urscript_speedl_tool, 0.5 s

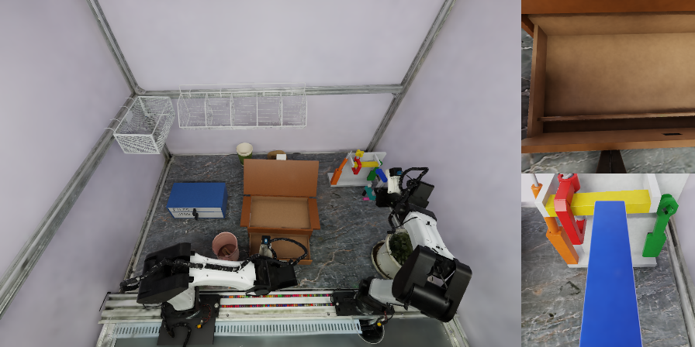R 467 712 489, -8 56 83, 100 7 5, 12. L 11 834 246, 6 82 56, 100 -2 -7, 0. Camera 888, -1 77 63, 100 1 0

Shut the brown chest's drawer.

speedl(in_tool([0.004, 0.007, 0.033, -0.02, -0.03, 0.02]), a=5) # right
rq_move(255) # right
speedl(in_tool([0.082, -0.009, 0.057, 0.02, 0.00, -0.01]), a=5) # left
rq_move(255) # left
